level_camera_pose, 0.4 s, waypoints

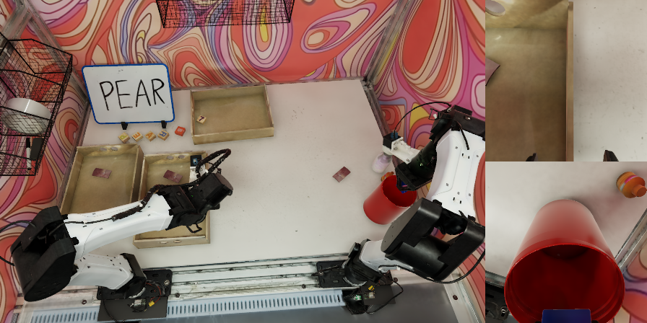R 413 691 342, 2 100 2, 89 -2 46, 27. L -128 774 367, -3 76 65, 100 -1 7, 39. Camera 870, -2 86 51, 100 2 0
R603673335502600502589498546027 L468693342497576565600499507039

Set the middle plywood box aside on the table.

R603673335502600502589498546000 L467690342494573568600500509040
